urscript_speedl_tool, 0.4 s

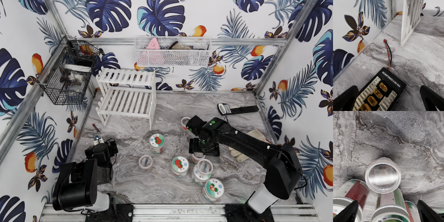R 174 777 362, 3 100 9, 99 -2 -14, 88. L -344 834 430, -42 43 80, 90 10 42, 94. Camera 892, 0 78 62, 100 0 0

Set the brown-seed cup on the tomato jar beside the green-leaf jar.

speedl(in_tool([0.004, -0.003, 0.009, 0.00, 0.00, 0.00]), a=5) # right
rq_move(17) # right
speedl(in_tool([0.000, 0.000, 0.000, 0.00, 0.00, 0.00]), a=5) # left
rq_move(2) # left
